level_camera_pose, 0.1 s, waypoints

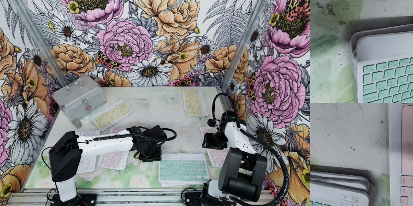R 266 789 381, -25 96 12, 97 25 1, 39. L 3 796 317, 32 95 0, 95 -32 -3, 41. Camera 877, 0 76 65, 100 0 0
R566697345475596512597525501039 L501699329532595500595468497041

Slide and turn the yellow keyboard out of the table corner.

R568698359481596522598519500040 L496697329532595496594467492040
